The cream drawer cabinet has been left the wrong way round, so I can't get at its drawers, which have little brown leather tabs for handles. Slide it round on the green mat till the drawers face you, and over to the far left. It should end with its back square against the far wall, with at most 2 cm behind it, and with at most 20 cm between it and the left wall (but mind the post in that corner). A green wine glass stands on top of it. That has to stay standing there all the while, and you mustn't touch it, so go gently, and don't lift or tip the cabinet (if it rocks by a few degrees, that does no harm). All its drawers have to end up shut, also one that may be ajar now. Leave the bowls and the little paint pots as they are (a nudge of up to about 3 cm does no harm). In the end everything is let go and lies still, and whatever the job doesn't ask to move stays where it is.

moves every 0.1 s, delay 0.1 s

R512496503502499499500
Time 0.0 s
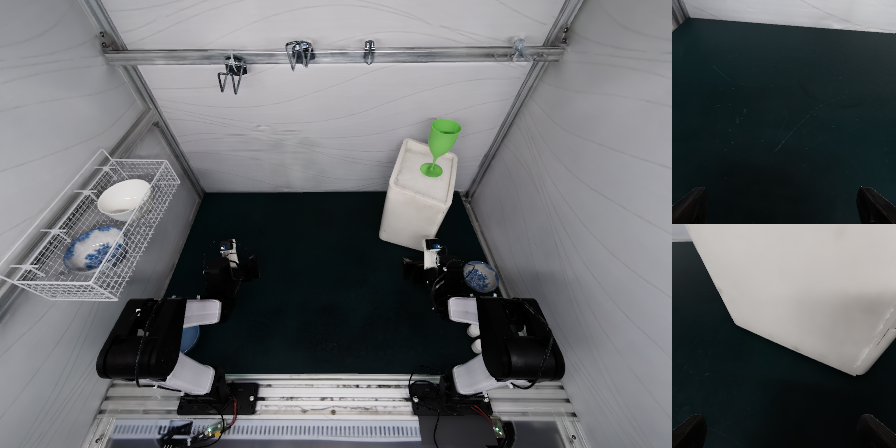C552 R569697372482546587598510516090 L417693371498546589600494506089

R524492506504498499500
R540485512507496498487
R550478519509494498487
R550472529511491498463
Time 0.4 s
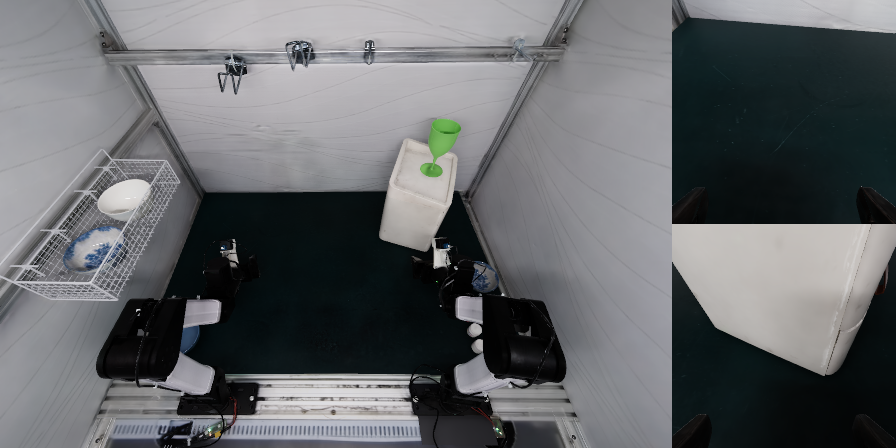C552 R579695373484544588599509514081 L417693371498546589600494506089

R547470535512490498470
R540477542512488498460
R536484547511489499472
R531492554511489499465
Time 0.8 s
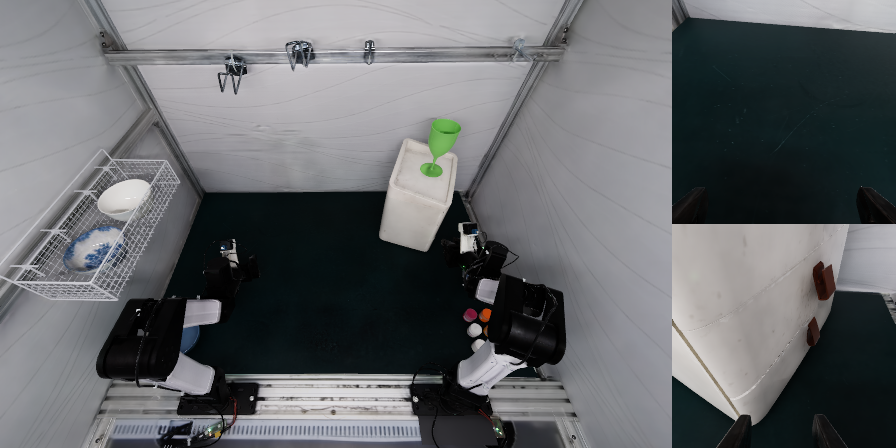C552 R597687383483534592598505517036 L417693371498546589600494506089

R529493558512489498478
R523492564512489499494
R518491567512490500500
R507492564511489501500
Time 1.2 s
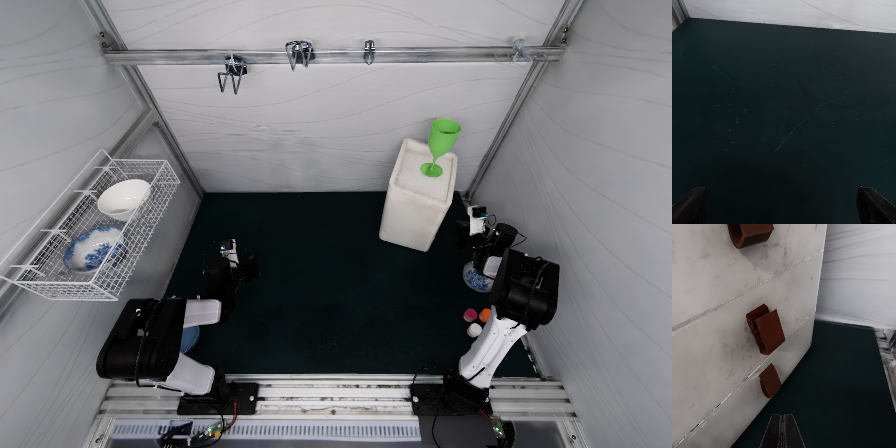C552 R610686406474525593597502526000 L417693371498546589600494506089

R498495560509488503500
R490498546506489504500
R482501536504489504500
R481504519501492504500
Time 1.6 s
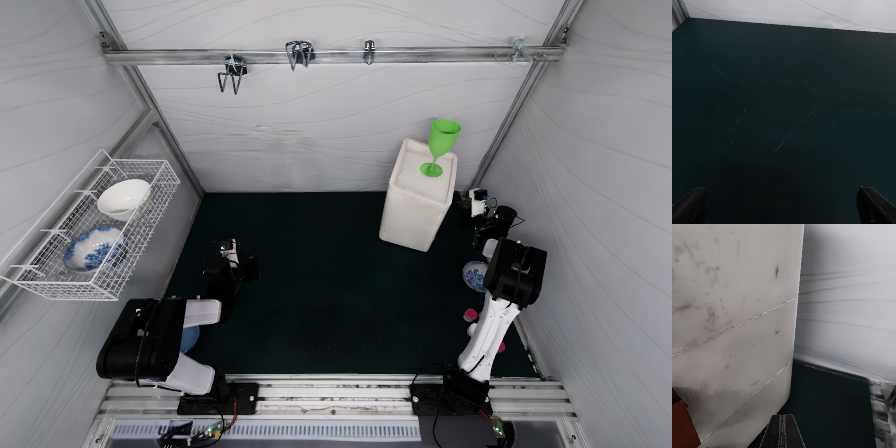C552 R614684425467514593594499534000 L417693371498546589600494506089

R487505509499495503500
R493506502498497503500
R497505502498498502500
R497505502498498502500
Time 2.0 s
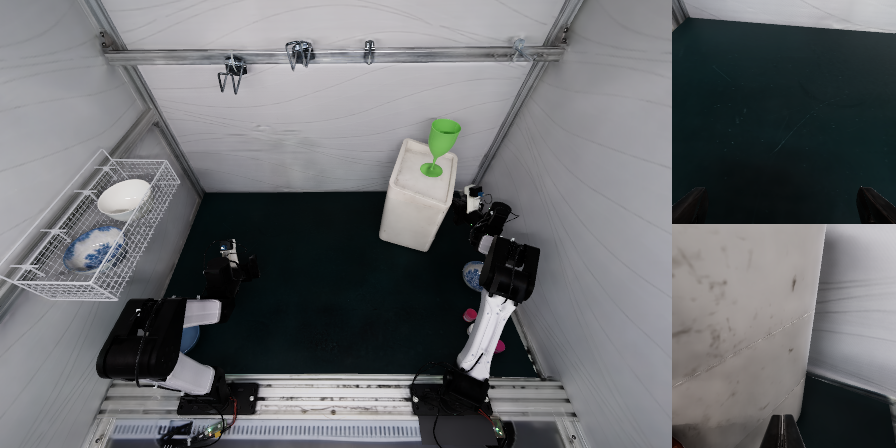C552 R610684428462512592593500538000 L417693371498546589600494506089

R497505502
R497505501
R498505501
R498504501
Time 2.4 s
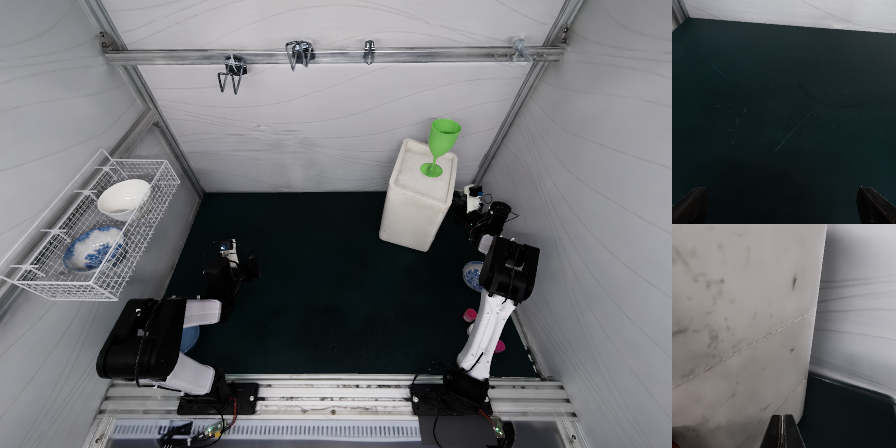C552 R610684428461513591592501539000 L417693371498546589600494506089

hold
hold
R499498500
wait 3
R493499503501499499500
R487498506501498499500
R481498507501497499500
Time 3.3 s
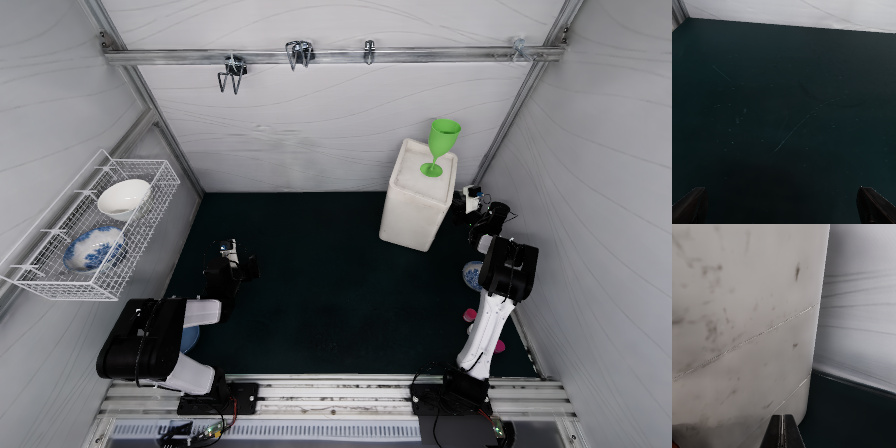C552 R609685429460513591592502540000 L417693371498546589600494506089

R478500507500497500500
R475503504499495500500
R469504503499492500500
R455504505499489500500
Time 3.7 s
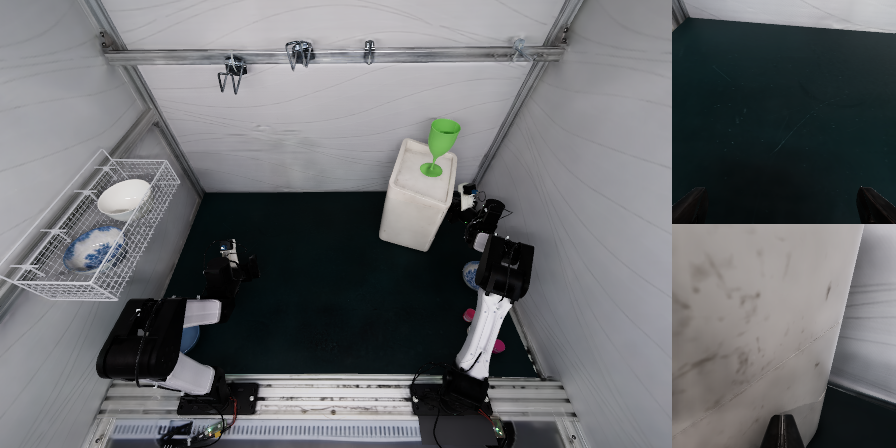C552 R605684430458512590591501542000 L417693371498546589600494506089

R442504506500486500500
R430505508500483500500
R422505509499481500500
R418506508499480501500
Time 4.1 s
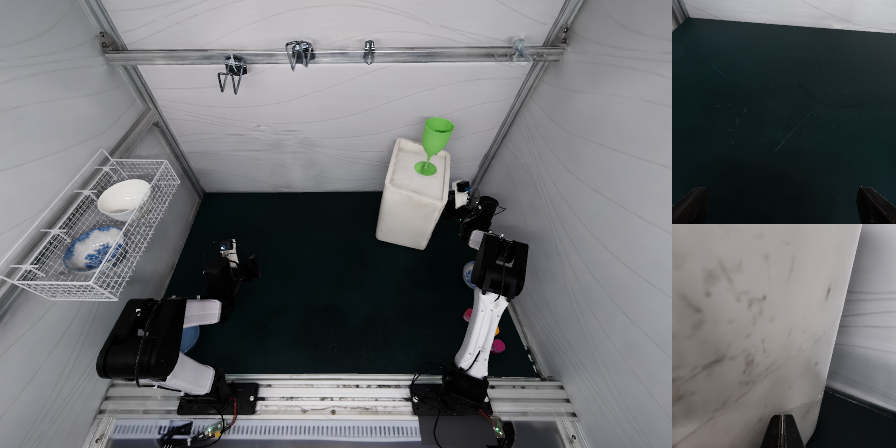C552 R598683434455512589589500545000 L417693371498546589600494506089

R419507506498480501500
R421508503498480501500
R424509502498481501500
R425509499497481501500
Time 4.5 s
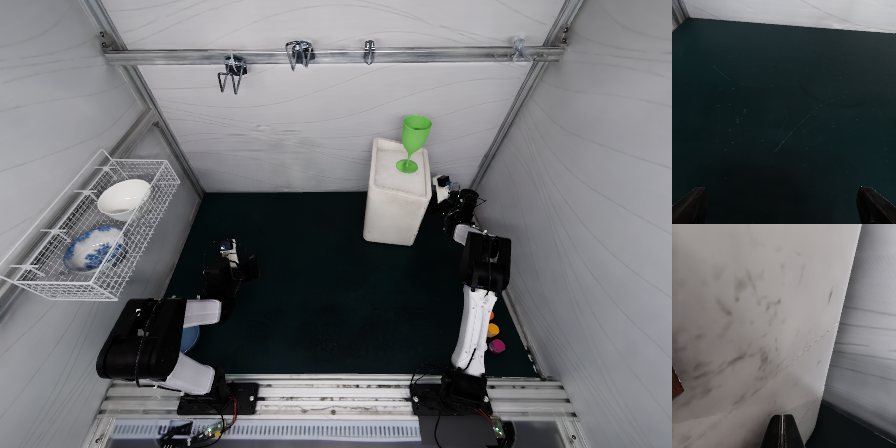C552 R582683439446511583584500554000 L417693371498546589600494506089

R425509497497481500500
R424508495497481500500
R422508493498480500500
R421507491498480501500
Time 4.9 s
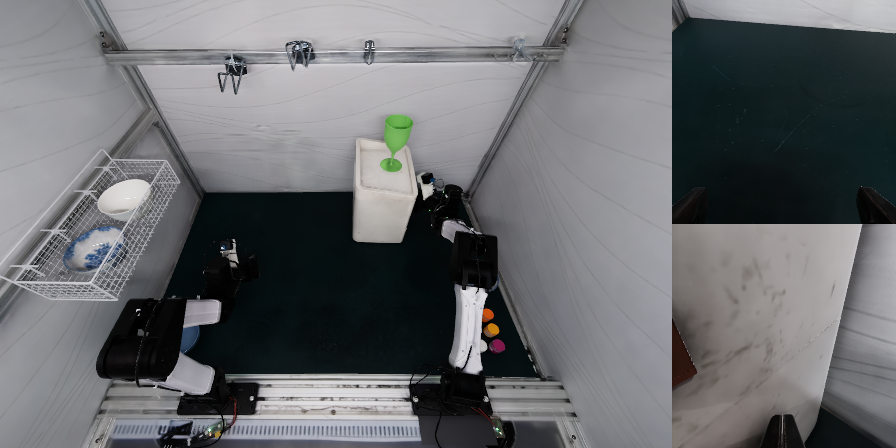C552 R568683442439512578579500562000 L417693371498546589600494506089

R421507489498480501500
R421507486498480500500
R421507485498480500500
R421507482498479500500
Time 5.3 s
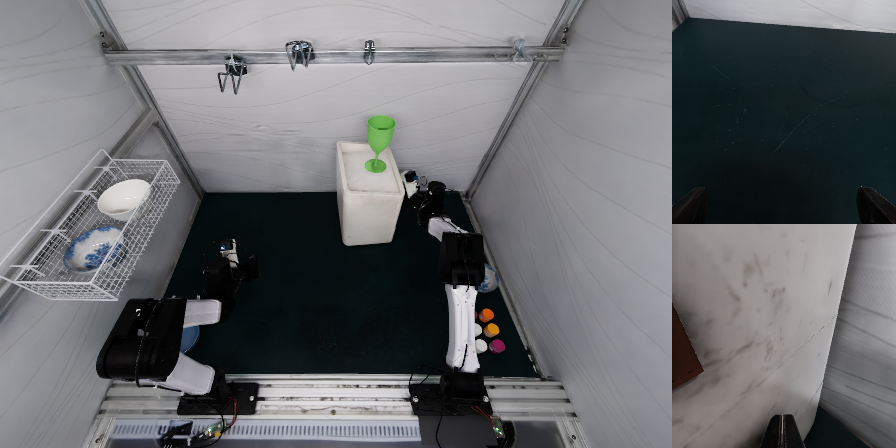C552 R552684444431512572572500569000 L417693371498546589600494506089

R421507481498479500500
R422507478498479500500
R423507476498479501500
R425507473498480501500
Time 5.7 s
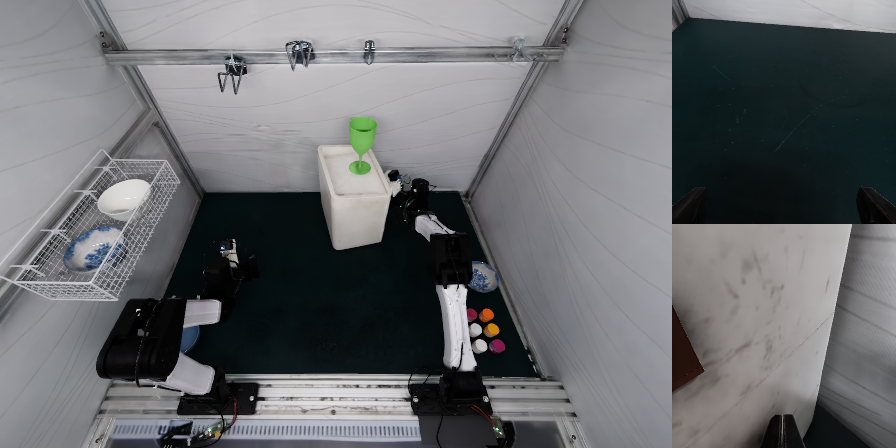C552 R537684444425512565565500576000 L417693371498546589600494506089

R427506472498480501500
R432506472498481500500
R437506472498481500500
R446506473498483500500
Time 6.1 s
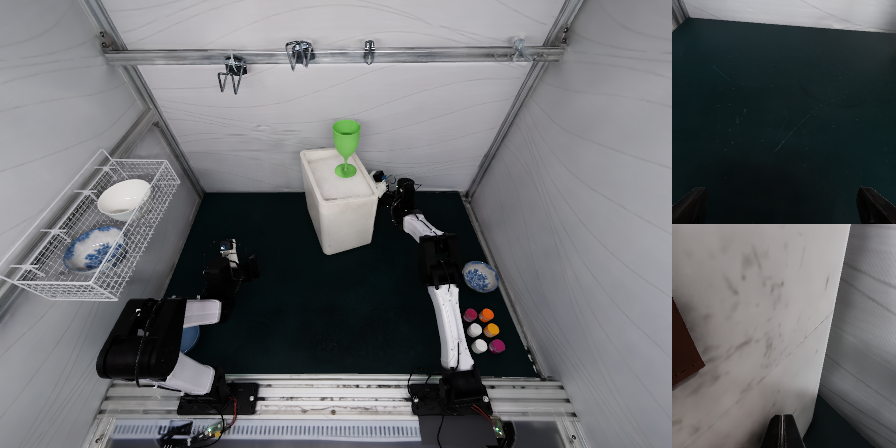C552 R523684442419512558558500581000 L417693371498546589600494506089

R452506474499484500500
R473506481499489500500
R491506487499492501500
R514506495499497501500
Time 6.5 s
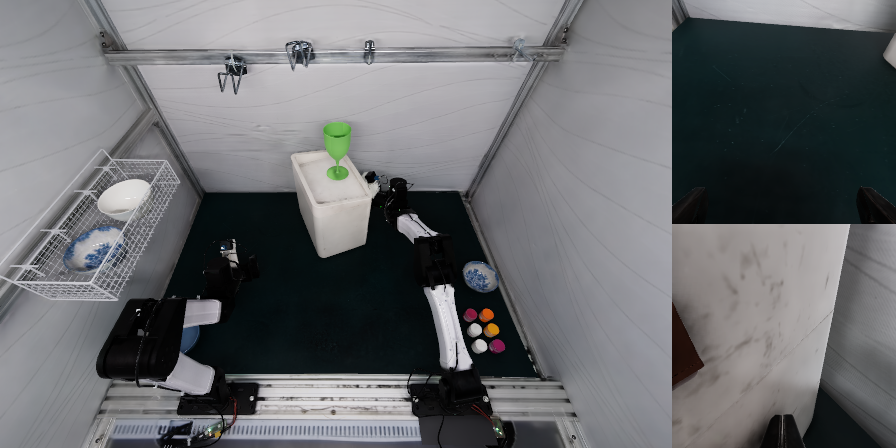C552 R517684441417513554555501584000 L417693371498546589600494506089

R533506501499501501500
R553506498
R568504494
R564497477
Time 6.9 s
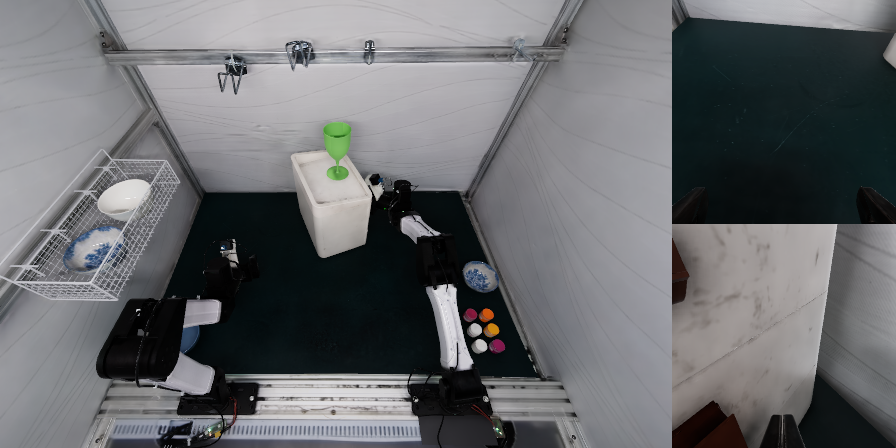C552 R523689440416514553554504584000 L417693371498546589600494506089

R549479462505500500500
R525461459510497500500
R509451466515495500500
R502456481515496499500
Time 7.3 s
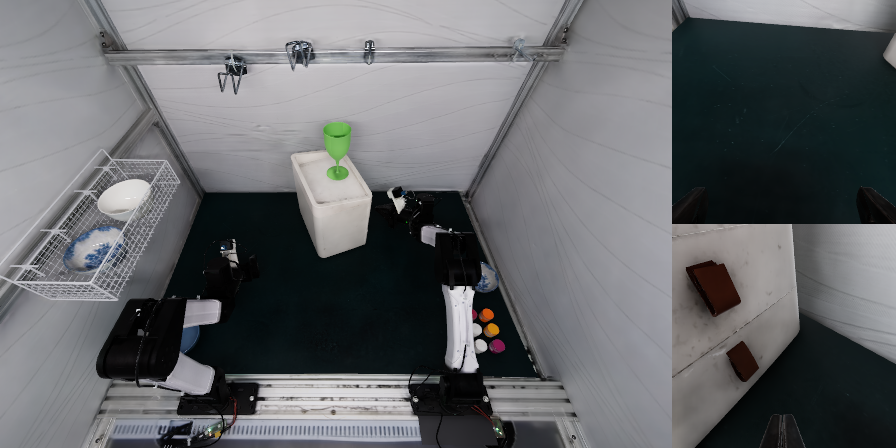C552 R540695429418518554556512582000 L417693371498546589600494506089

R503471490511498499500
R503480496508499499500
R504484497506500499500
R504485497506500499500
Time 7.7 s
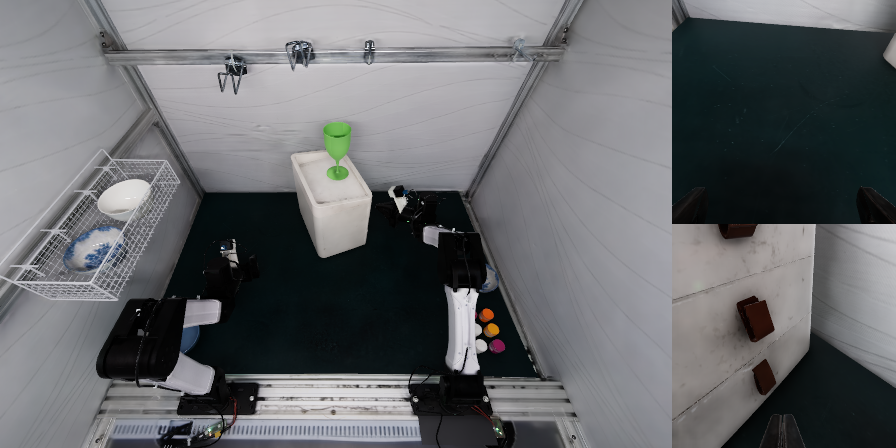C552 R539689426416514553554506584000 L417693371498546589600494506089

R504485497505500499500
R503485498505500499500
R502485499504500500500
R501489499503500500500
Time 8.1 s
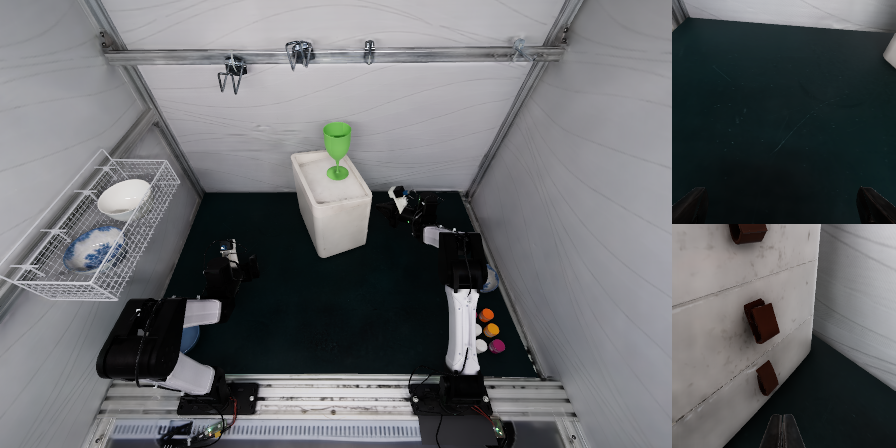C552 R539687425416514553553504584000 L417693371498546589600494506089

R501496500
R501503500
R501505500
R501505500
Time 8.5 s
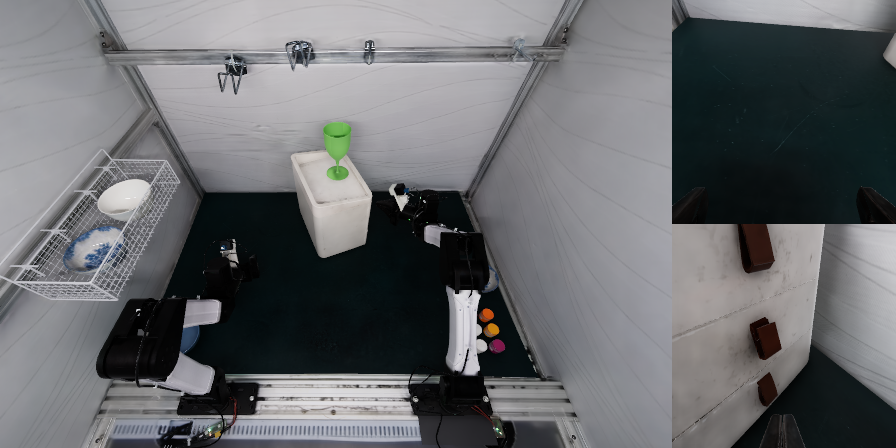C552 R539684425416512553553501585000 L417693371498546589600494506089

R501505500
R501505500
R501505500
R501504500
R501504500
R501504500
R501504501
R501503501
R501503501
R501503501
R501502501
R500502501
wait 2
R488501501500502500500 L502492495500502500483
R477501502500504500500 L505483489500504501483
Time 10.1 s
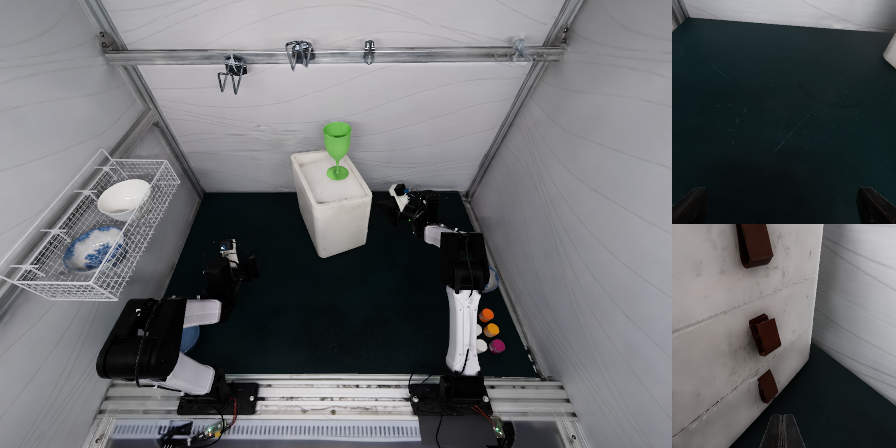C552 R539685425416513553553502584000 L417693371498546589600494506086

R468501502500505500500 L508476480501508501460
R460500501501506500500 L512474474501511502460
R461498499501504500500 L513489471499512502460
R469496499502504500500 L512502472497512502462
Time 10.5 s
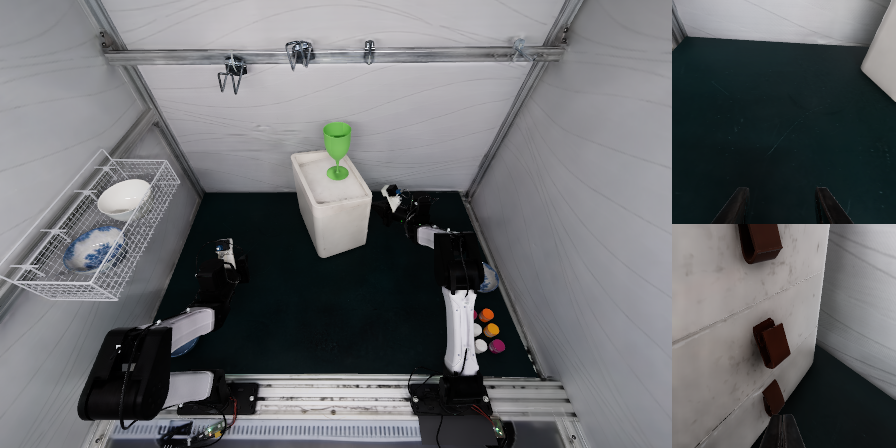C552 R532686425418514556557503582000 L419684366503542591600494499032

R477493498502502501500 L509510480496509502474
R480493496503501501500 L506509488496506503495
R477492491503497501500 L504503496498504503500
R470492486503494501500 L502499498500503503500
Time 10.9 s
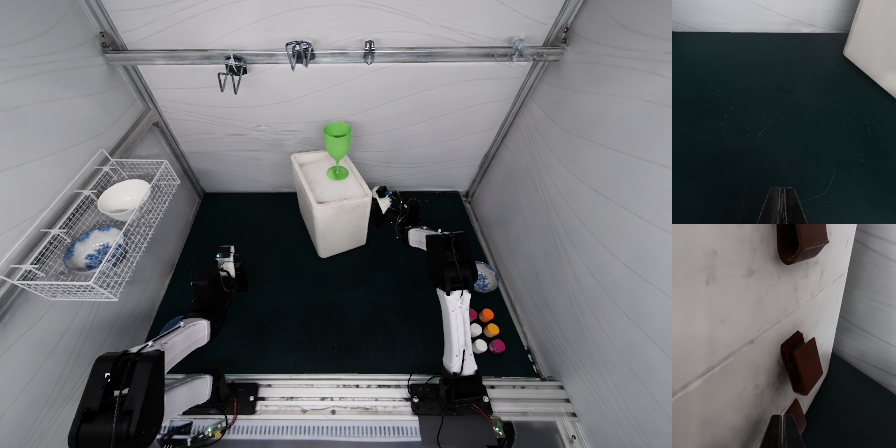C552 R525687425419515556557503582000 L421685361509545589600496492000

R465491477503491501500 L502498498501502502500
R461491469503489501500 L501497499
R454491458502486501500 L501498499
R446490448501483501500
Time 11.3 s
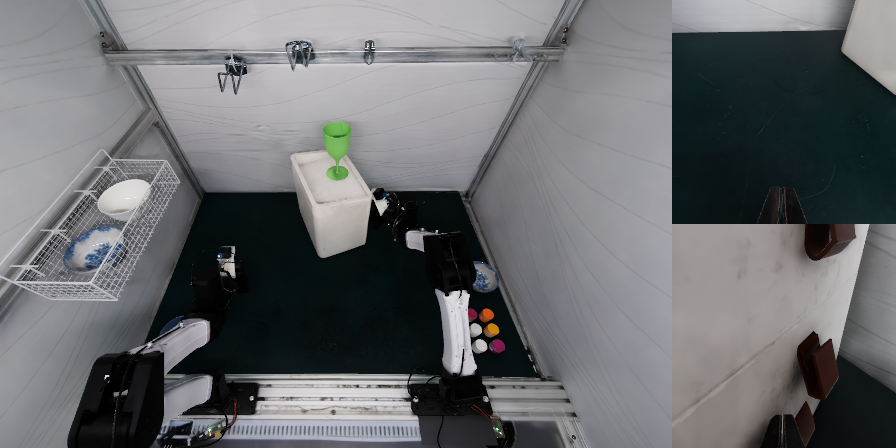C552 R523688424419514557558502582000 L421685360509545589600497491000

R438490441501480501500
R433489438501478502500
R432488438502478502500
R434487440502478502500
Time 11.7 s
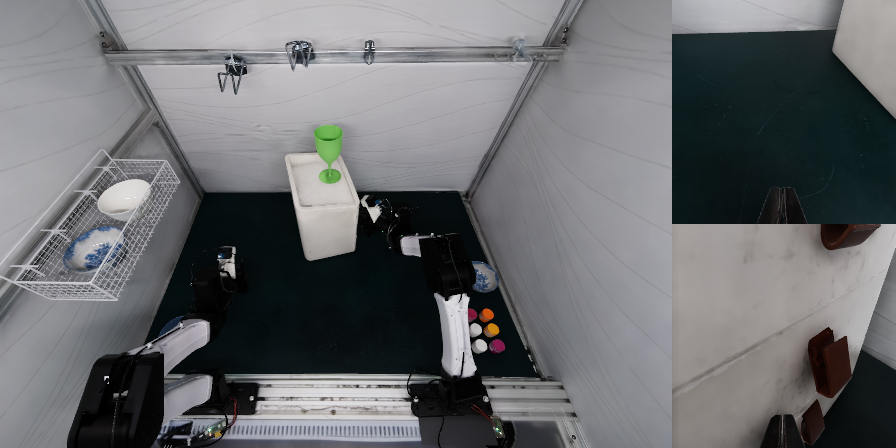C552 R514688414416515552553503585000 L421685360510545589599498490000

R436486442503479502500
R438486445503480502500
R439485447503480502500
R439485449503481502500
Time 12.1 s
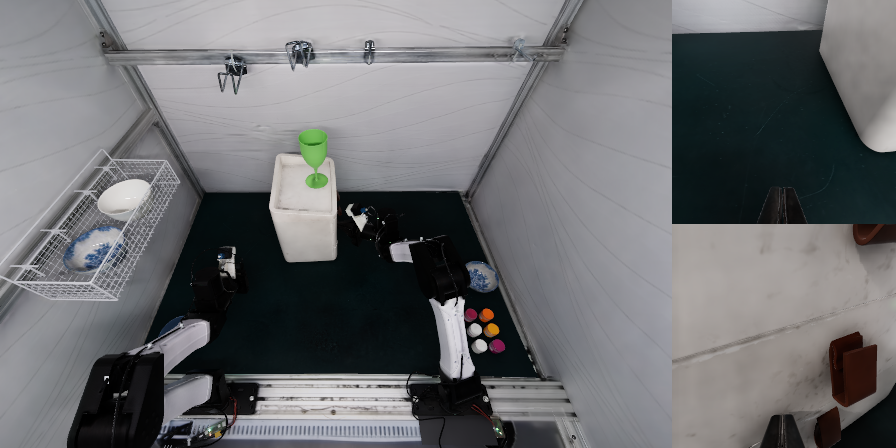C552 R502689405411516543544503590000 L421685360510545589599498490000

R439486452503482502500
R439486453503483502500
R439487457502483502500
R439487461502484502500
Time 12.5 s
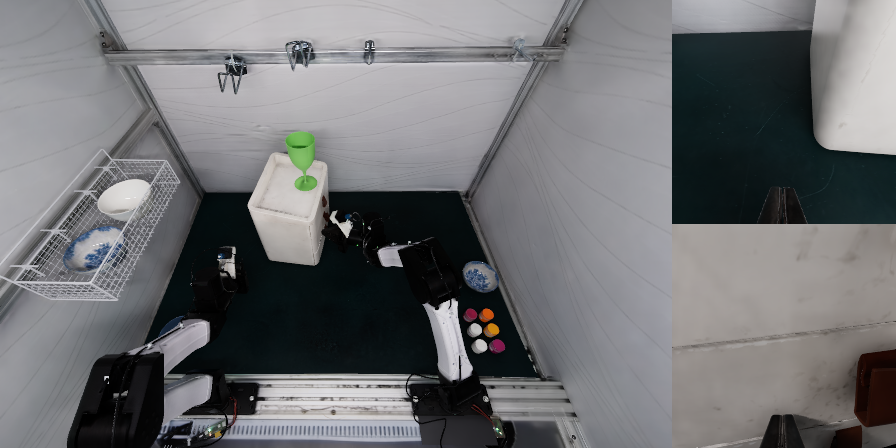C552 R488688396407515534534503594000 L421685360510545589599498490000

R438488466502484502500
R439490470502485502500
R440494475502486502500
R442497478501486502500
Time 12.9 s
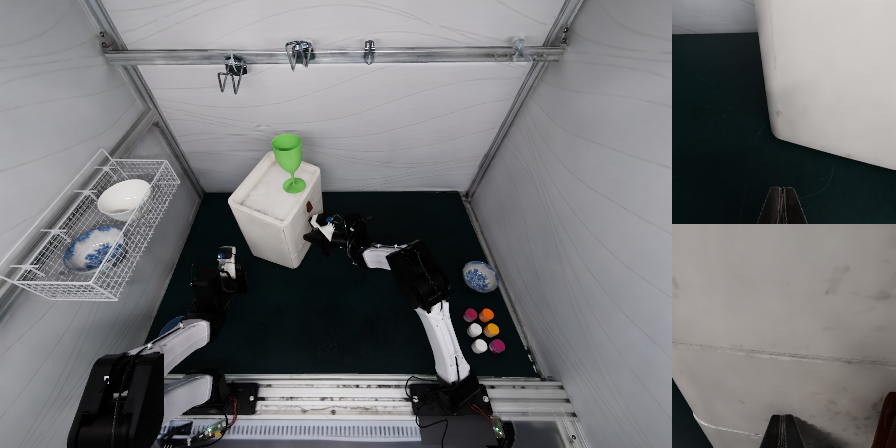C552 R471686389403514522522502597000 L421685360510545589599498490000

R444499481501487501500
R447500483500488501500
R453501485500490500500
R458502486499491500500
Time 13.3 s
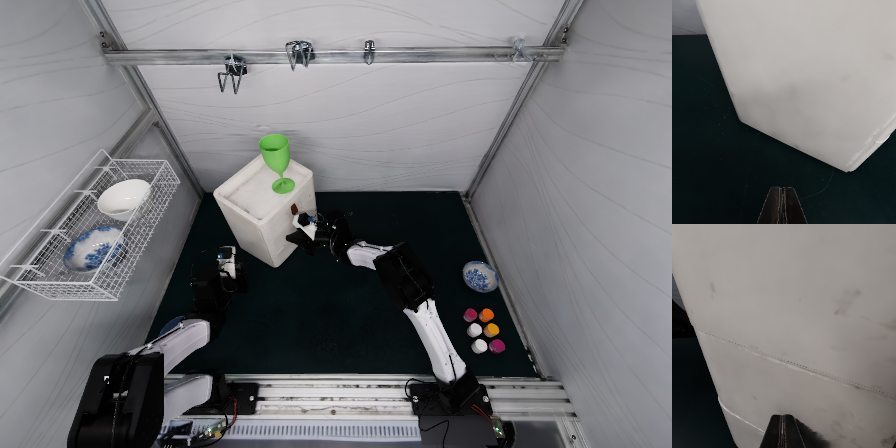C552 R456684387401512512512501599000 L421685360510545589599498490000

R465503487499492499500
R470504488499493499500
R487504488499495499500 L512498502502502500500
R501505488500497499500 L525495503505505500500
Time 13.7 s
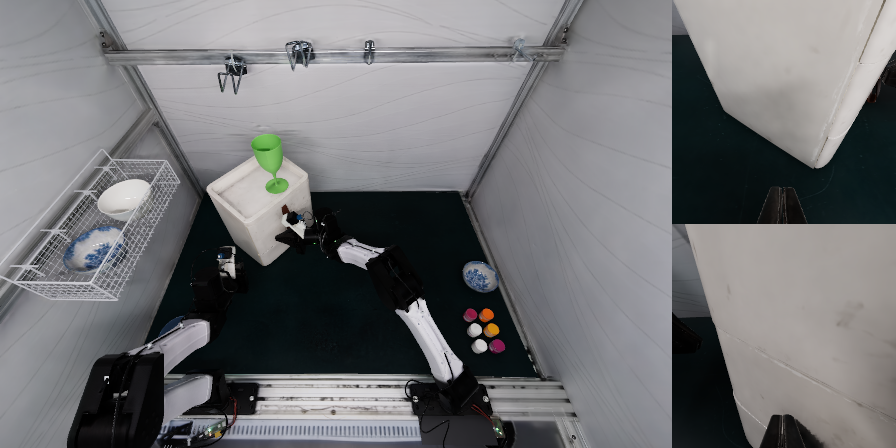C552 R448684387401512506506502600000 L422685360510545589599498490000

R518505486 L544492507510508499500
R532500485501499500500 L553489511514508498500
R535485485505500503500 L553491520517507497500
R536470492509501507500 L547489528520504496500
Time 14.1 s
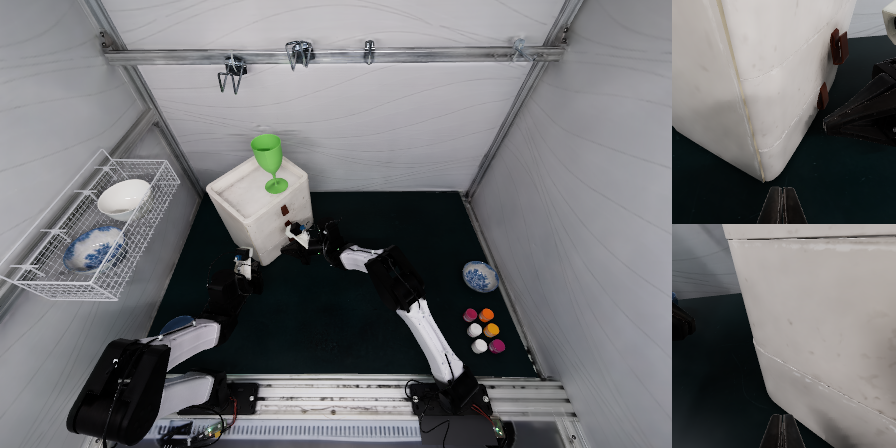C552 R454696381402520503505511599000 L438685361523538590597498476000

R528465495512501508500 L530485533521502495500
R520471493511499507500 L519476537522502494500
R509476493509498506500 L508467531520500494500
R503478494508498505500 L503469521515500495500
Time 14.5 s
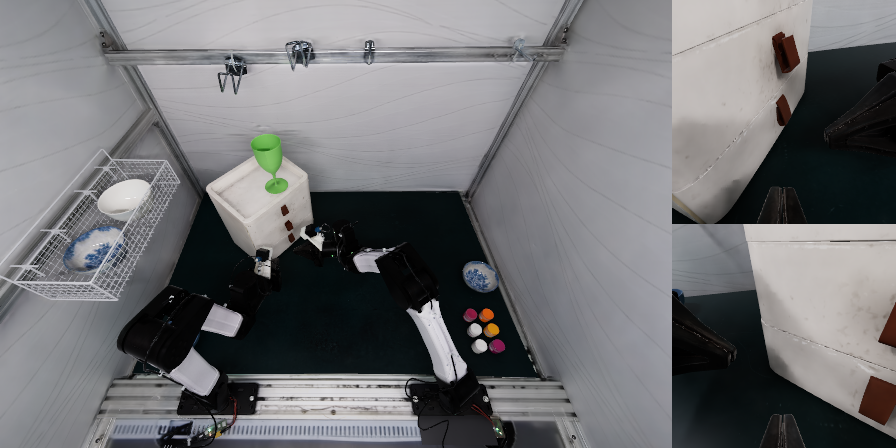C552 R464694380402517507508509599000 L448690366529530591595499470000

R500477497507498505500 L501479510509500497500
R499477498507499504500 L500489507505500499500
R499477498506499504500 L500494506503500499500
R499478498506499503500 L500496506
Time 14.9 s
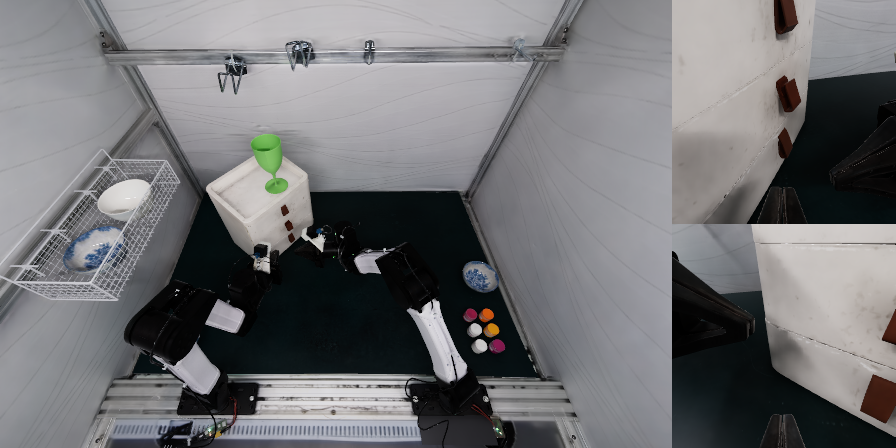C552 R464694379401516506507507600000 L449683370529518594596499470000

R499480498505499503500 L500498505
R499486498504499502500 L501501503
R499495498 L501502501
R500503498 L500503500
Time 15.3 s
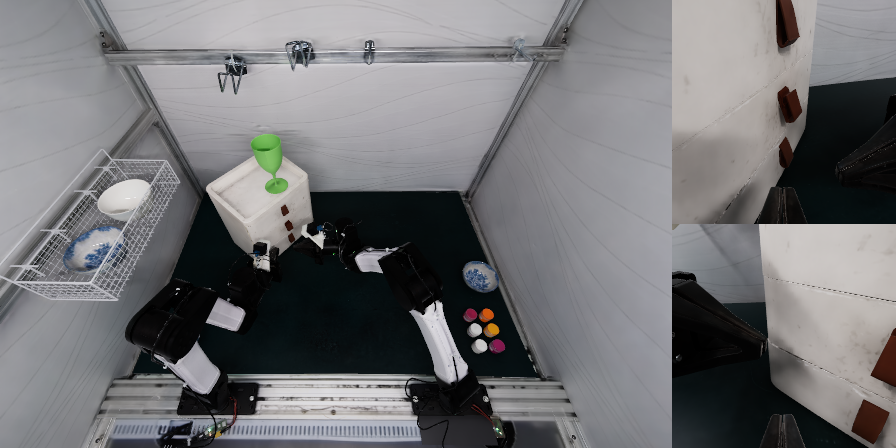C552 R464687379401512506507501600000 L449682372529516594596499470000

R500506499
R499505499
R499503500
R500503500
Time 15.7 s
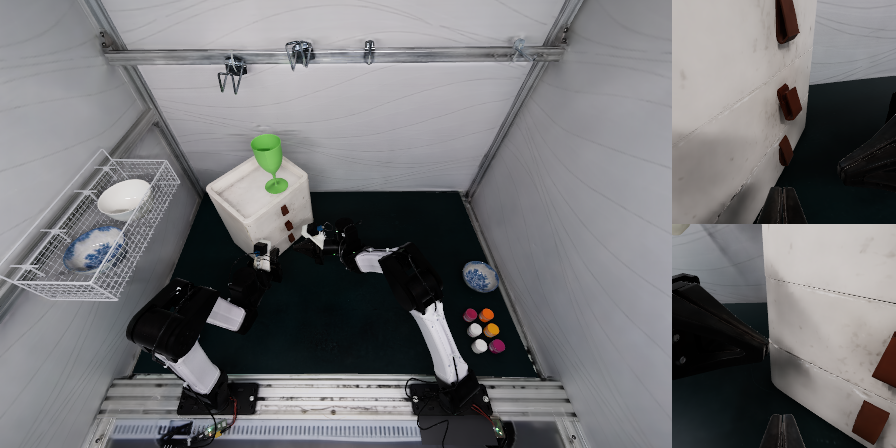C552 R464687379401512506506501600000 L449682372529516594596499470000

R500503501
R500503500
R500503500
R500503500
R500503500
R500502500
R500502500
hold
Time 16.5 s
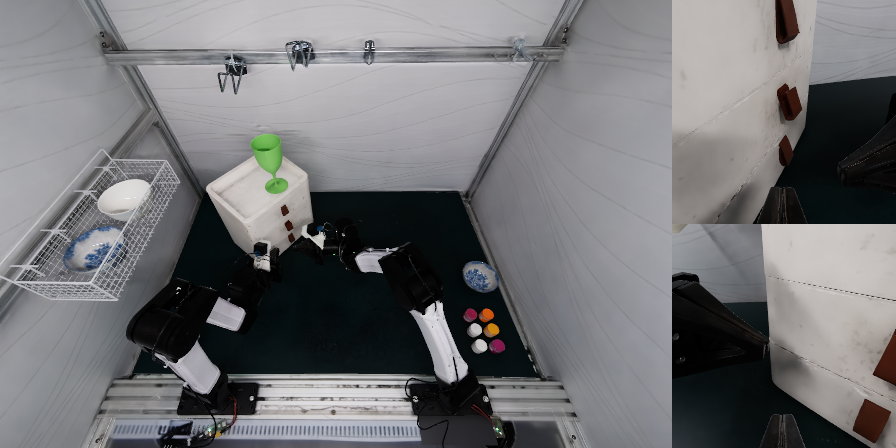C552 R464688379401513506506502600000 L449682372529516594596499470000

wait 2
L494500503500501500500
L488499506500502500500
L484499510
L487499512500504500500
L491501512499503501500
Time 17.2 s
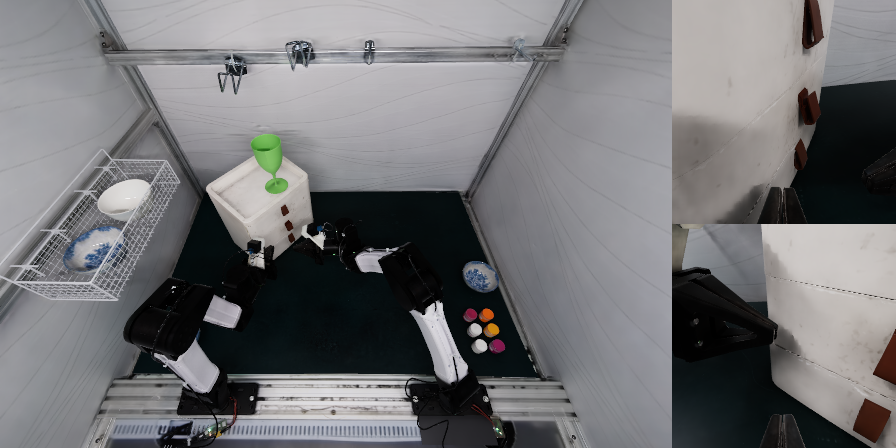C552 R464688379401513506506502600000 L444681374529515595596498471000

L491503512499502501500
L486505510498498502514
L479506508498494502506
L467505511498489502520
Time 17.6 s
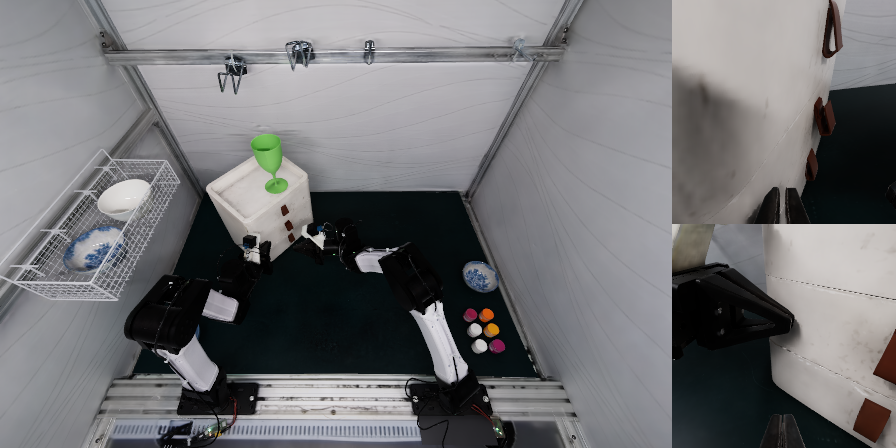C552 R464688379401513506506502600000 L442681378532514594595497468005

L452505516498483502515
L443505523498478502534
L440504527498476501524
L443504532498476501533
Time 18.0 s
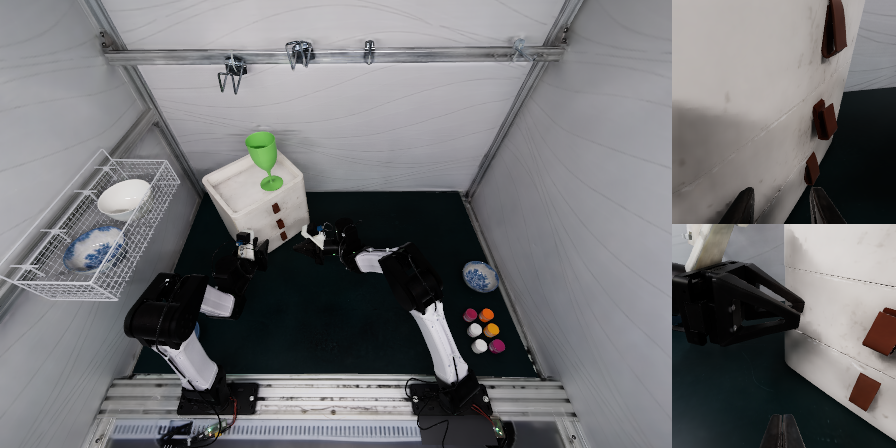C552 R464688379401513506506502600000 L434681382525514596597498475039

L447505534498477501521
L450505536497478501515
L452506535497480501505
L456508534496482500500
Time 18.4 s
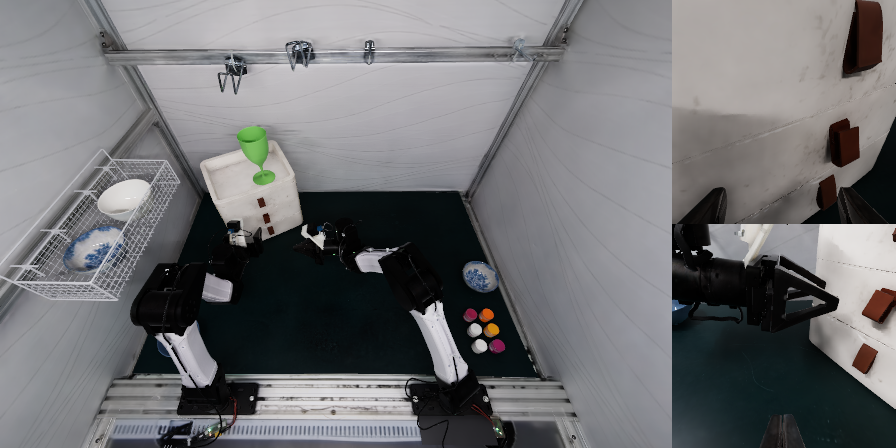C552 R464688379401513506506502600000 L424680392511513599599499489067

L458508534496483500500
L462509535496486500500
L464510536496488499500
L468512535495497499500
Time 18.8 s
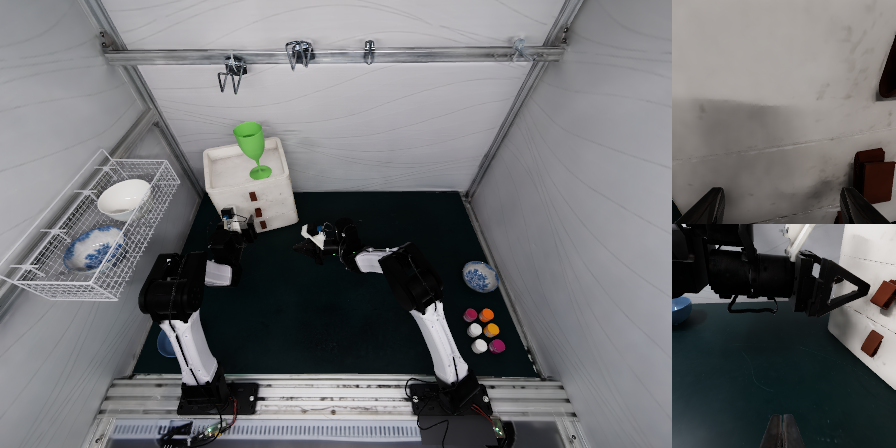C552 R464688379401513506506502600000 L413680406497512599600499504069

L472513533495505499500
L483514527494510499500
L495516522494511500500
L507517517493509500500
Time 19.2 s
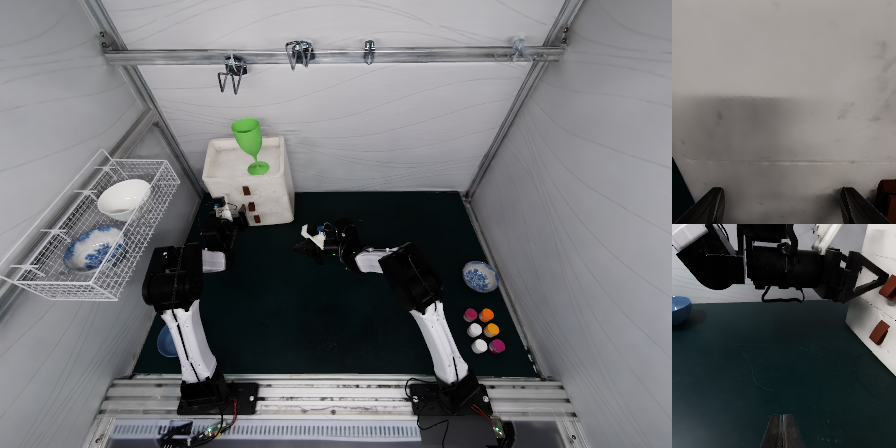C552 R464688379401513506506502600000 L404679417499511599600499501069

L511516515494506500500
L511517511494504500500
L512517508494504500500
L512516506494503500500
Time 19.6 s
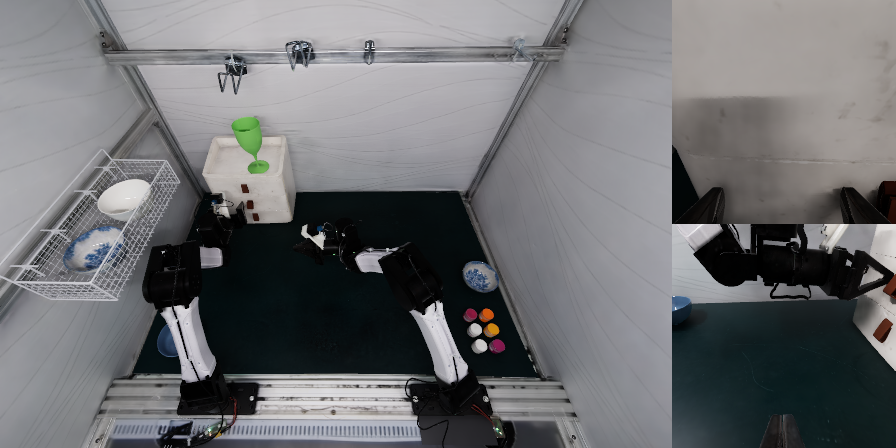C552 R464688379401513506506502600000 L403679420502511599600498498069

L512516506494503500500
L512516506494503500500
L512516506494503500500
L512516506494503500500
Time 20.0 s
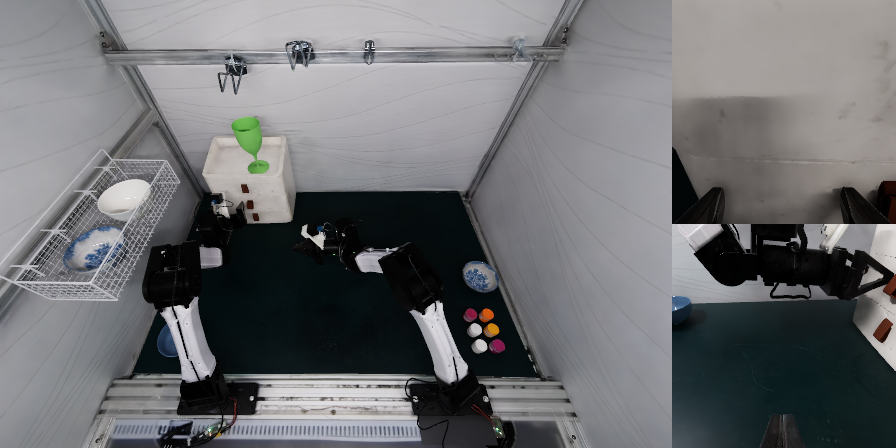C552 R464688379401513506506502600000 L403679420503511599600498497069

L512516506494502500500
L513516497494502500505
L513515488494502500505
L514514474494502500509
